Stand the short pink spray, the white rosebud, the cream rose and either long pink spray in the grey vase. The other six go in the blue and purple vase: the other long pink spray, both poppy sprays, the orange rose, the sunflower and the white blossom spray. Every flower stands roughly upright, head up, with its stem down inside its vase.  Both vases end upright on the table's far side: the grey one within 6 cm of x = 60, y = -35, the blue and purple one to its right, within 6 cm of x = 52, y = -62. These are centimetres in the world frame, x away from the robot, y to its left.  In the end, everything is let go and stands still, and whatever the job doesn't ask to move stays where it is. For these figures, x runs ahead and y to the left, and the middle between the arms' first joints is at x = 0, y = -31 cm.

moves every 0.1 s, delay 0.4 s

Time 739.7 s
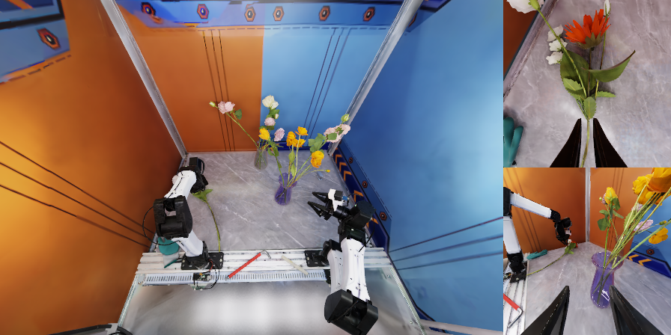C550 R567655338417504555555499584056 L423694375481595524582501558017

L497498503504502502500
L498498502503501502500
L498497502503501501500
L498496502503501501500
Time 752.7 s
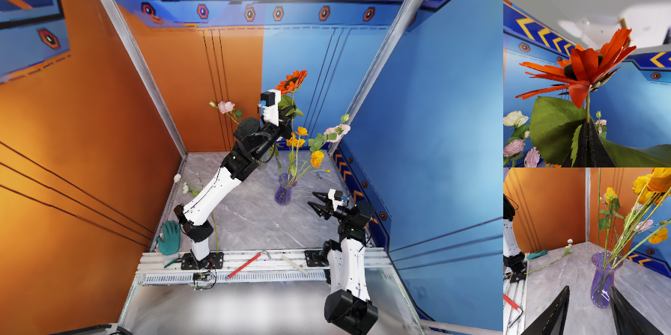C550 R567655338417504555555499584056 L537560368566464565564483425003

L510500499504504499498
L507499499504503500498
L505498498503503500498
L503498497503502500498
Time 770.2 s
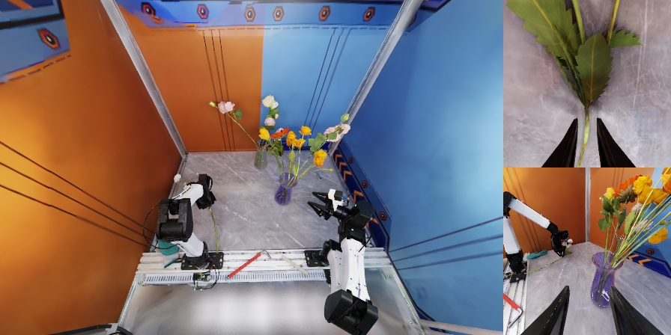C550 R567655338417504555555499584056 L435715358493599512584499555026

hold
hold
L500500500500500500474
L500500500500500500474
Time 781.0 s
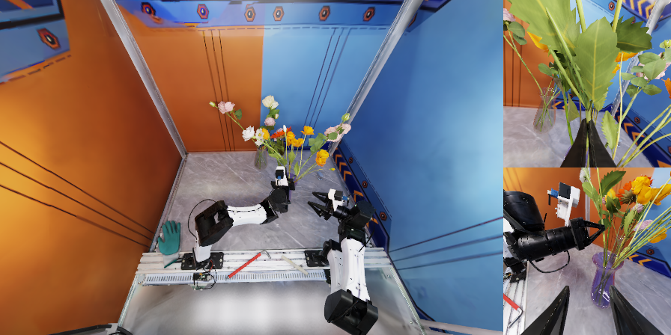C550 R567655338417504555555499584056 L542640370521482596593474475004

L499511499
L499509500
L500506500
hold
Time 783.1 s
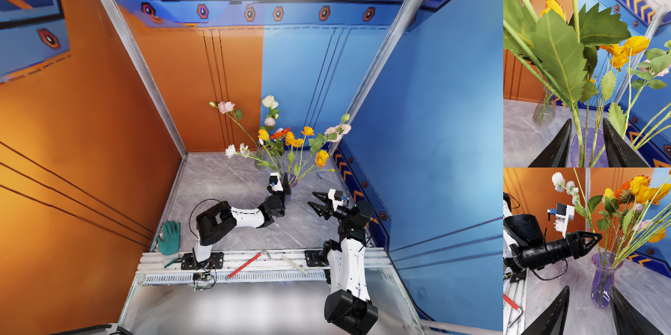C550 R567655338417504555555499584056 L538648369521480596591467474046

L497494501
L499497501
L494503487
L488507473
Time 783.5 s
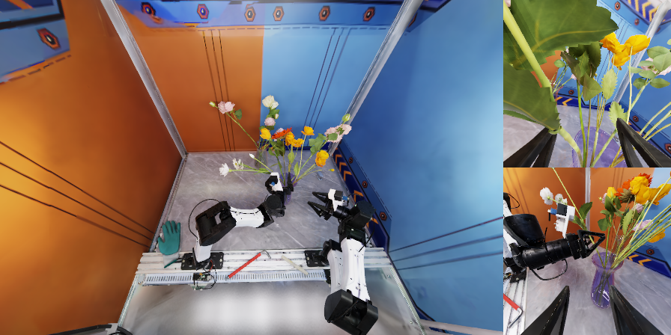C550 R567655338417504555555499584056 L538648369521481596591467474079

L487506470
R499510501499506499500 L486501465
R497519502498513498500 L483500463502498497500
R498522503497514498500 L483502469501497498500
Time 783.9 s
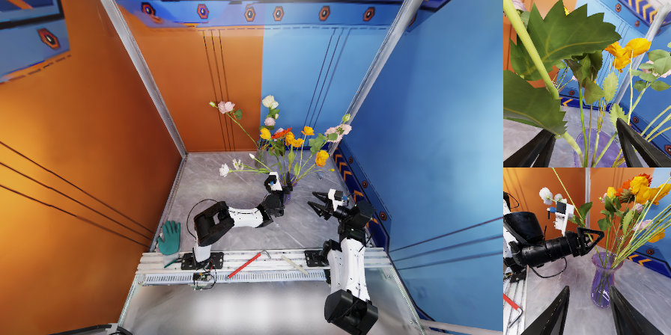C550 R567655338417504555555499584056 L536648368521482596591468474079

R499528506495517499500 L476503471501498499500
R503531511493520499500 L470503474500499501500
R503532510494520499500 L467504476500500502500
R504528512494521499506 L464502485500502504500
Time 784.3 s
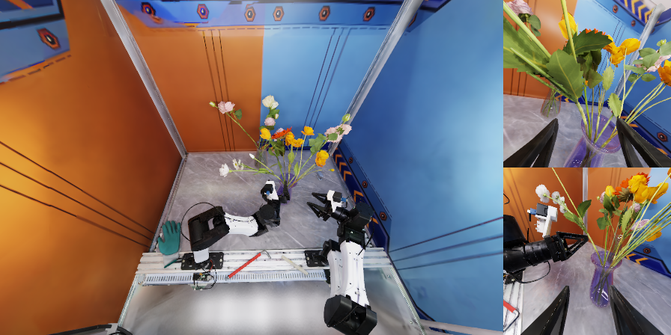C550 R566657337419504559559497581056 L532650357523482596591468472079

R505527515494522499506 L463504492499504507500
R505526516494523500500 L461508496499507511500
R509520515495521500500 L475508499499506509500
R510517519496523500514 L478512500498508511500
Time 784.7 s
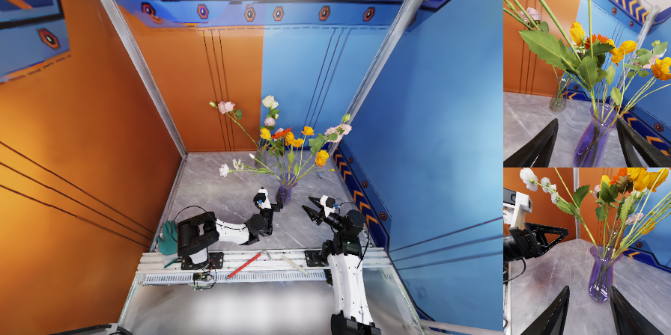C550 R563663337427506568568497573057 L523652349524482595591470471079

R508513521498525500515 L479518500497510514500
R501513521499524500508 L469521500496510516500
R507507520500522501500 L478515499497509512500
R511500525502526502519 L482517499496510513500
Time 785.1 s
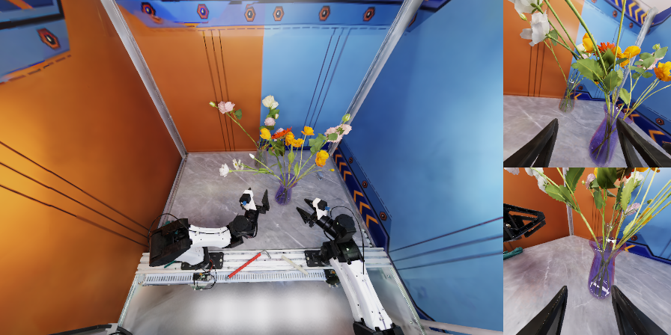C550 R560670339436510576576498565064 L509650347529483594591475468079

R508493525505527504519 L481524500495511516500
R497493522506523504510 L473526500495511518500
R501490519506521505500 L481522498495510514500
R509481515508517508500 L489523497494511514500
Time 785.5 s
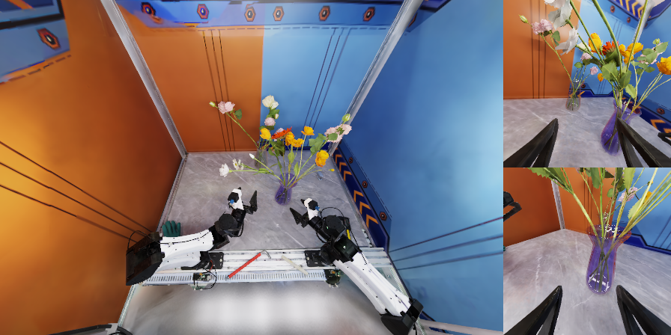C550 R556676342446517583584499555079 L497651347536486592591482462079

R512475510509513510500 L494525498494511514500
R508477505508507510500 L492526499494509514500
R504483502506504508500 L493521498495509512500
R502488501504502506500 L497516497496509510500
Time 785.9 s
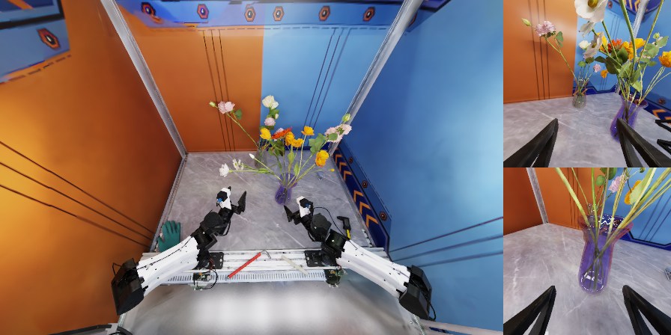C550 R554681347461522590591494541093 L486651348541489590590488458079

R501491501503502505500 L498514498497507508500
R501494500502501504500 L500511498497507507500
R500497500 L499507498499506506500
L497506499499505505500
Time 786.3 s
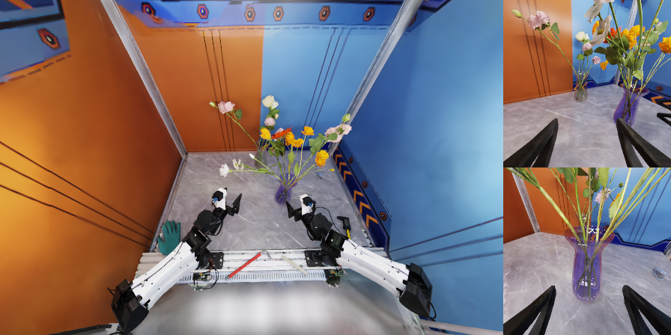C550 R556677349467515593594497533093 L480656348547497588588495453079

L497503499500504505500
R500502500 L499502499500503504500
R499502499 L502500499500503503500
R499502500 L502498500
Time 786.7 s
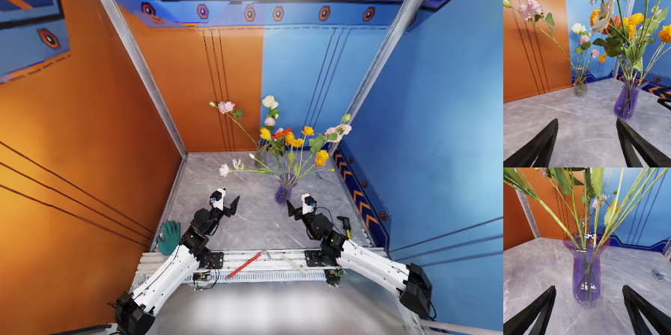C550 R556674349468511594595500532093 L478659347551502586586498449079

R500502500 L501496501
L501494502
L501493502
L501493502
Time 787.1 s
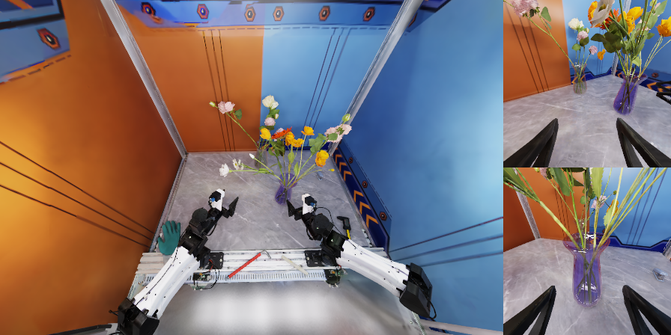C550 R556674349468511594595501532093 L477661347553505584585499447079

L501493502
L500492501
L500491501503500499500
L500491500503500498500
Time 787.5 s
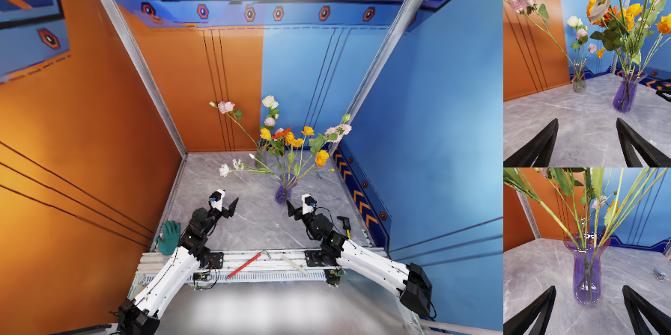C550 R556674349468511594595501532093 L477661347554506584584500446079

L500494500
L500498500
hold
hold
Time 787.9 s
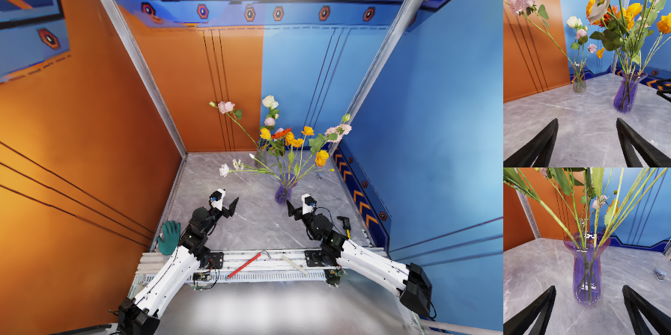C550 R556675349468511594595501532093 L477660347554506584584501446079

hold
L500502500
hold
L500502500
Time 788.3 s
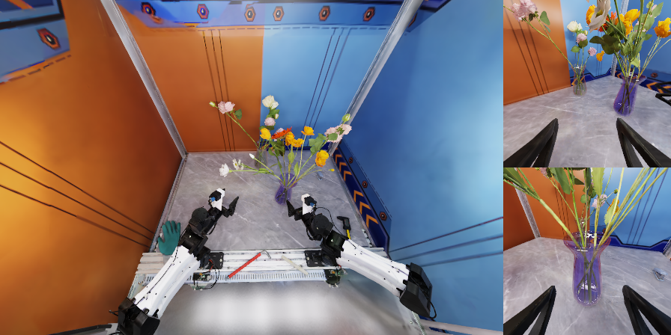C550 R556675349468511594595500532093 L477659347554504584584501446079

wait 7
R495501514
R490502528
R488501531
R482488534505497503500
R479469534510496508500
R478462536512496509500
R483466525511497508500
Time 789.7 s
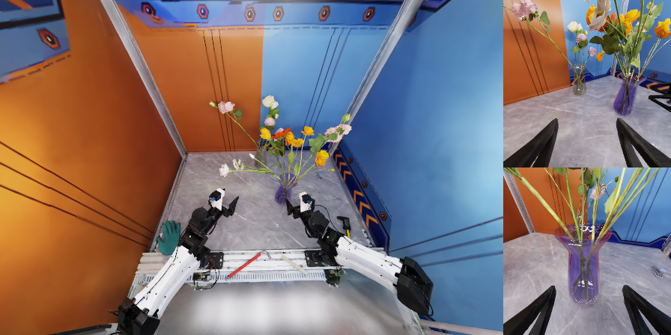C550 R557682354472520594596497529093 L477659347554504584584501446079

R486470521510497507500
R488476519509498505500
R489480520507498504500
R489482518506498503500
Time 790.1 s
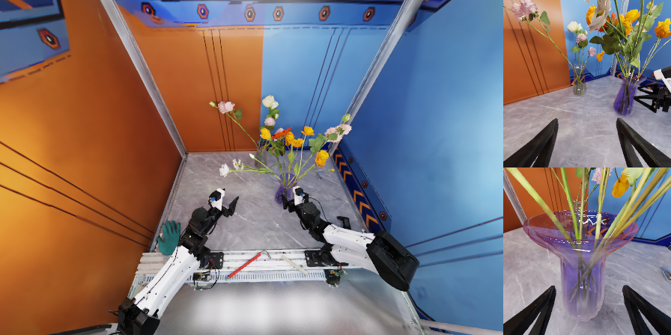C550 R553684363471522593595497530093 L477659347554504584584501446079

R491481515506498504500
R491482514506499503500
R492485513505499503500
R492486513505499502500
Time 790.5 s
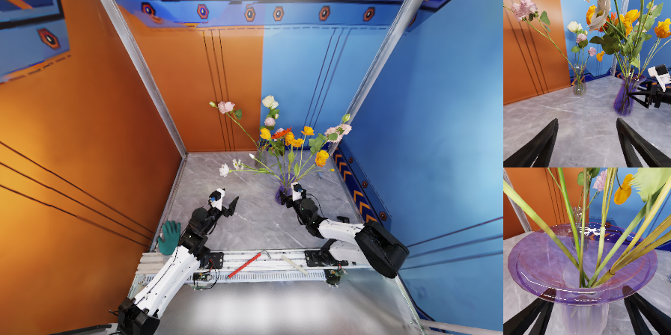C550 R551682368470518594595498531093 L477659347554504584584501446079

R493486514505499502500
R494486511505499502500
R494486508504499502500
R495486505504499502500
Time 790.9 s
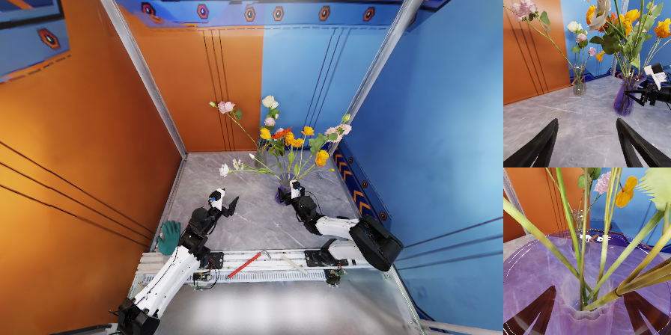C550 R549681371469517594595499532093 L477659347554504584584501446079

R495487505504500502500
R495488505504500502500
R495488505504500502500
R497489504503500502500
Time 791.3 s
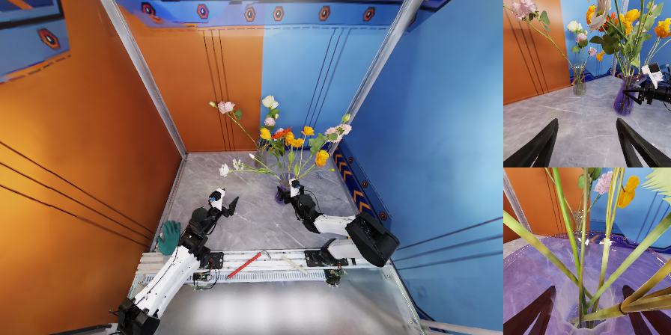C550 R549681373469516594595499532093 L477659347554504584584501446079

R498493502
R499497501
R500499500
hold
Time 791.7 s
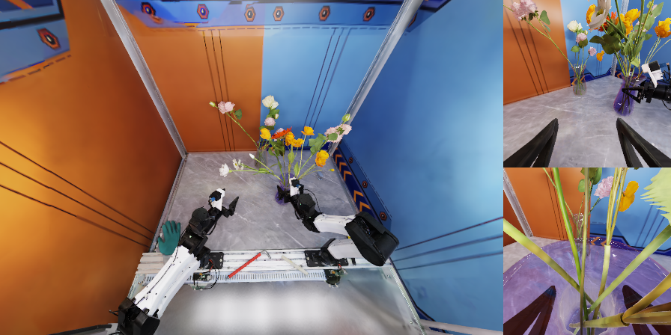C550 R548679374468514594595500532093 L477659347554504584584501446079

hold
R500500500500500500460
R500500500500500500460
R500500500500500500460
R501500500500500500460
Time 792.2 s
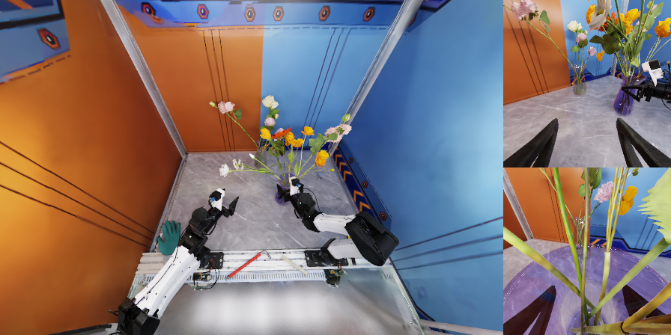C550 R548678375468513594595500532093 L477659347554504584584501446079

R501500500500500500460
R501500500500500500460
hold
hold
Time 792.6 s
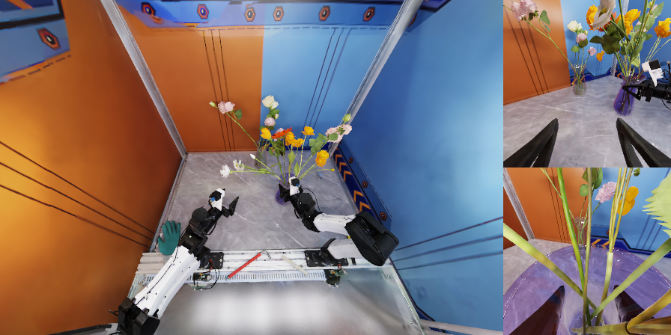C550 R547678375468512594595500533069 L477659347554504584584501446079

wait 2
R500489499
R500477500
R505468506
R509460512
R517460524505501503490
R522461532508501504490
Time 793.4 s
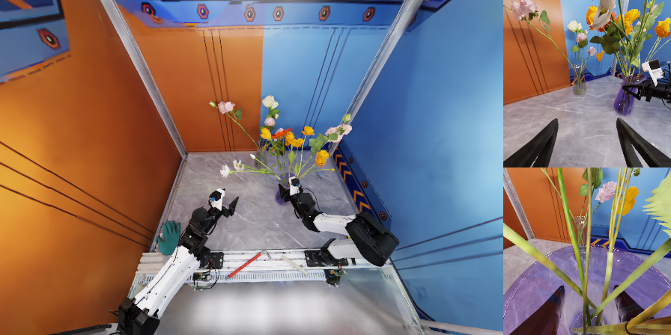C550 R547678374468514594594500533069 L477659347554504584584501446079

R516461528511500505490
R514461531512499505490
R514462533513497504490
R509462529514496504490
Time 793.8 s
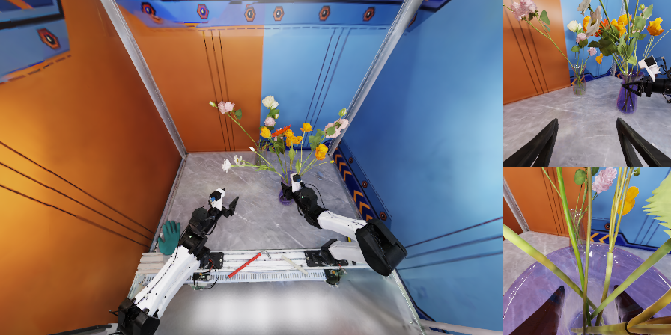C550 R552678378470524592595499532069 L477659347554504584584501446079

R514462532514498504490
R516463533514498503490
R513463530514498502490
R517464532514498502490
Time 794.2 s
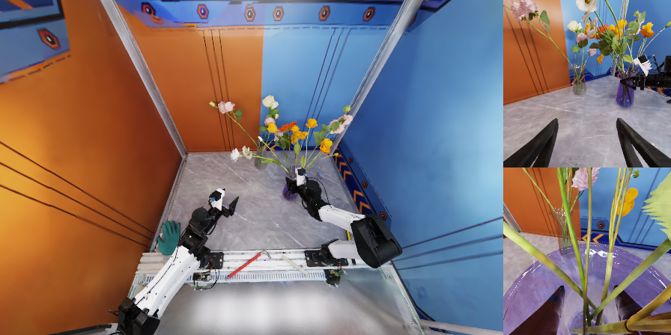C550 R560678386471525592596501529069 L477659347554504584584501446079

R519465533514498501490
R515465530514498501490
R518465532514499500490
R519466533514498500490
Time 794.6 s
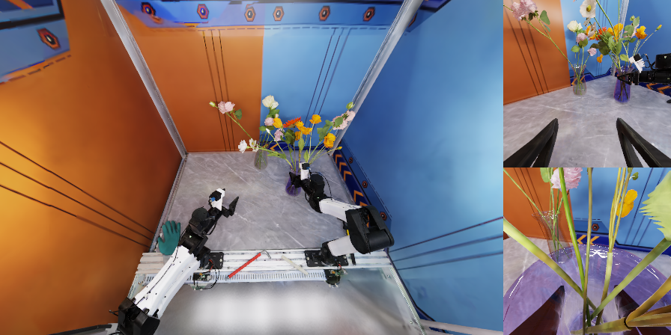C550 R566677395472525593596503529069 L477659347554504584584501446079

R515466529513498500490
R518467532513499500490
R521468533513499499490
R517468530513498499490
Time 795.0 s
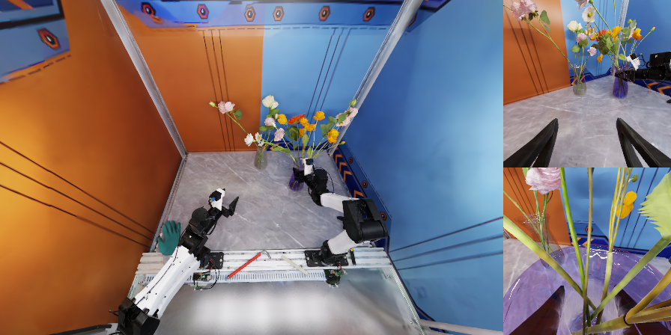C550 R572677403472524593596504528069 L477659347554504584584501446079

R520469531512499499490
R519471529512499499490
R516472528512499498490
R512479522511499498490
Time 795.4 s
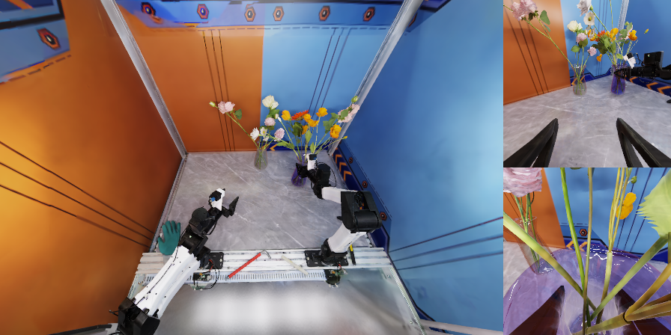C550 R579677412472523593596504528069 L477659347554504584584501446079

R508485516511499498490
R505487512510498498490
R503491510509499498490
R502495507508499498490
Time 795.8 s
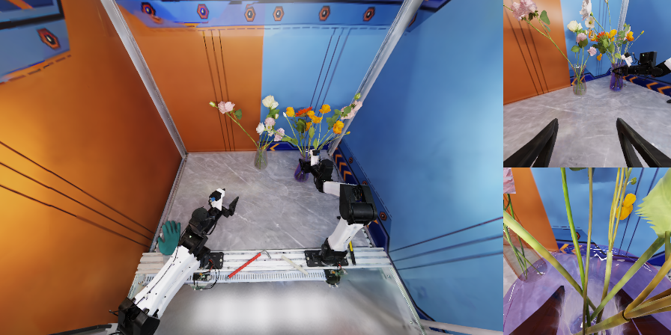C550 R585677420472521594596505527069 L477659347554504584584501446079

R502498505507500498490
R502498504506500499490
R502501503504500499490
R502504502503500499490
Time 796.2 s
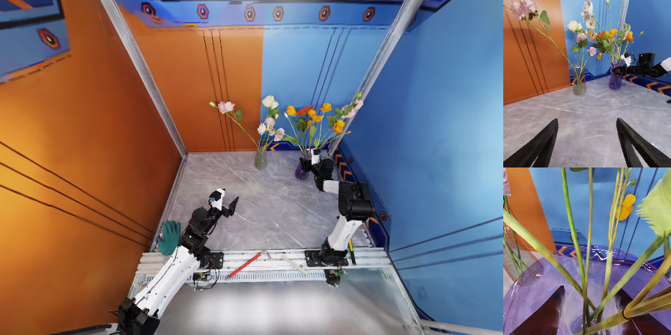C550 R586677422471518594596503529069 L477659347554504584584501446079

R502507502
R502510501
R502509501
R502509500
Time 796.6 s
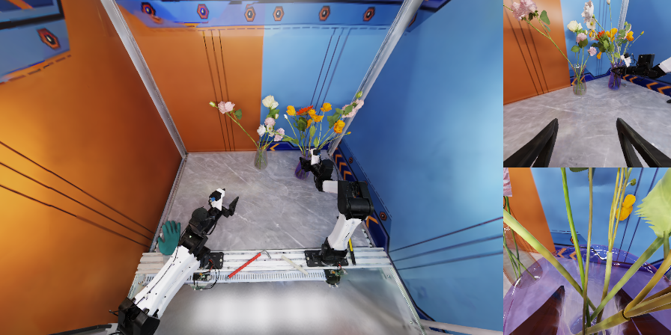C550 R586677423471514595596502529069 L477659347554504584584501446079

R502509499
R502509499
R502509499
R502509499
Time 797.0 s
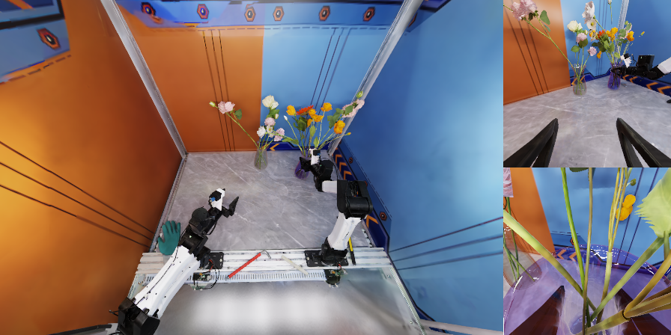C550 R586677424471512595596501529069 L477659347554504584584501446079

R501509499
R501509499
R500509500
R500509500
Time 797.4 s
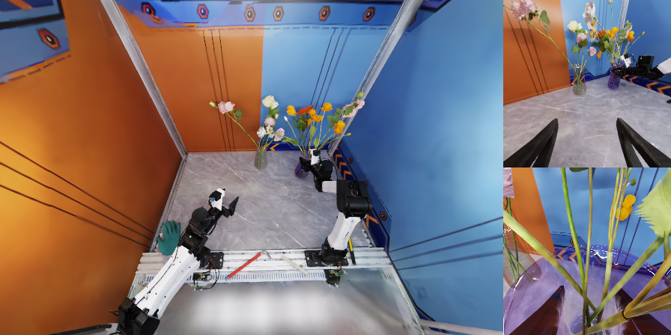C550 R586677424471511595596500529069 L477659347554504584584501446079

R500509500
R500508499
R501508499
R501508499
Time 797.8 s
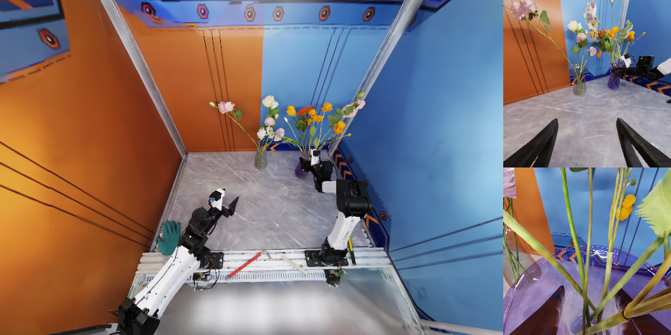C550 R587677424470510595595500530069 L477659347554504584584501446079

R500508499
R500508499
R500508500
R500508499
R501507500
R501507500
R501507500
R500507499
R500506500
R500503500498500500504
R500500500
R500500500498500500514
hold
R500497500499500500496
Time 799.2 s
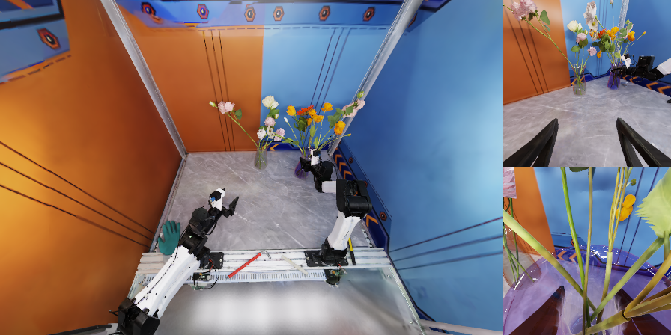C550 R587677424470510595595500530069 L477659347554504584584501446079

R499479502507500501488
R499478502507500501493
R499478502507500501494
R499478502507500501494
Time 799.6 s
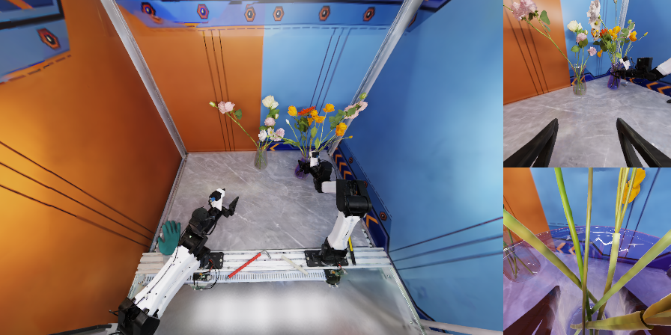C550 R587683423471518594596501529079 L477659347554504584584501446079

R499479502507500501504
R499479502507500501509
R499479502507500501500
R500480502506500501500
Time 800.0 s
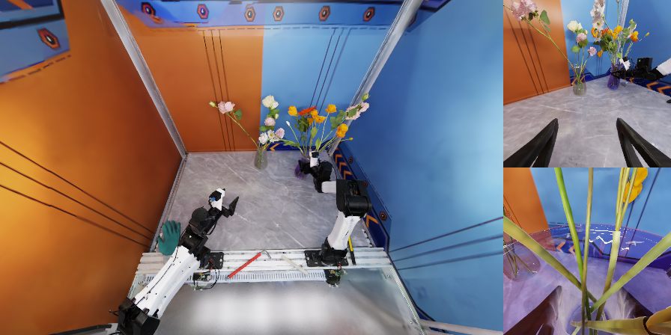C550 R587683423471518594596501529076 L477659347554504584584501446079

R500480502506500500500
R499481502506499500500
R499481502506499499518
R499481502506499499518
R499489501503499499511
